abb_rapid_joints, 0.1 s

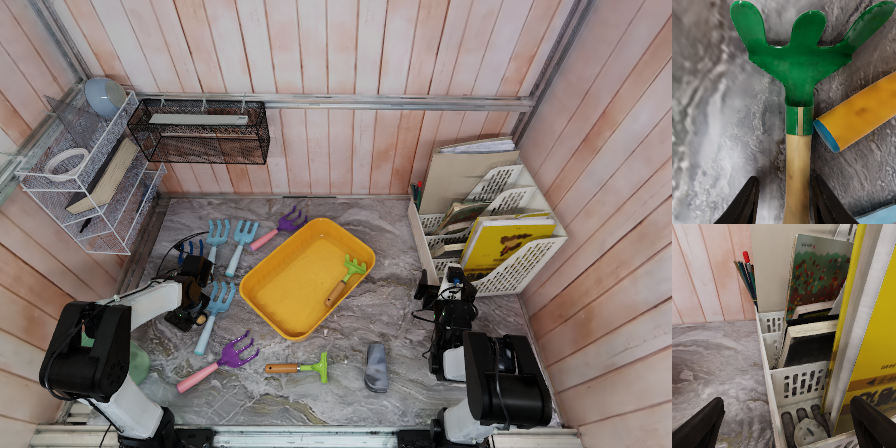R joints -4 91 12 71 4 0, 367 -344 125, 98 -15 -16, -15 -99 1, 89. L joints -5 99 51 -34 -22 -69, 303 337 16, 16 36 -92, 91 -42 -1, 38. Camera -82 -72 933, 61 1 -79, 1 -100 0
T_ROB_R: MoveAbsJ [-4.5,90.8,12.1,71.0,4.3,-0.3], vmax, fine, tool0;
T_ROB_R: g_MoveTo 88.8;
T_ROB_L: MoveAbsJ [-5.5,98.8,50.5,-34.4,-22.0,-69.4], vmax, fine, tool0;
T_ROB_L: g_MoveTo 37.5;

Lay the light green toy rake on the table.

T_ROB_R: MoveAbsJ [0.0,83.7,14.2,57.5,10.0,2.1], vmax, fine, tool0;
T_ROB_L: MoveAbsJ [-5.5,94.2,55.5,-43.7,-21.9,-69.4], vmax, fine, tool0;
T_ROB_L: g_MoveTo 38.1;
